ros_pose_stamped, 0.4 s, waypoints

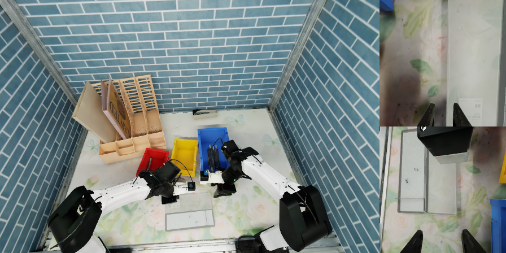R 213 -141 98, -16 50 -85, 99 4 -16, 44. L 226 19 34, 10 -36 -93, -99 -4 -10, 20. Camera -61 -36 888, 62 -2 -79, -6 -100 -2
right_pose: {position: {x: 0.2130, y: -0.1412, z: 0.0979}, orientation: {x: -0.683, y: -0.678, z: -0.123, w: 0.242}}
right_gripper: {position: 0.0445}
left_pose: {position: {x: 0.2264, y: 0.0193, z: 0.0336}, orientation: {x: 0.702, y: -0.686, z: 0.166, w: 0.094}}
left_gripper: {position: 0.0197}

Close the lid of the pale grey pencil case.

right_pose: {position: {x: 0.2127, y: -0.1410, z: 0.0977}, orientation: {x: -0.683, y: -0.678, z: -0.123, w: 0.242}}
right_gripper: {position: 0.0455}
left_pose: {position: {x: 0.2223, y: 0.0226, z: 0.0271}, orientation: {x: 0.702, y: -0.687, z: 0.163, w: 0.095}}
left_gripper: {position: 0.0193}
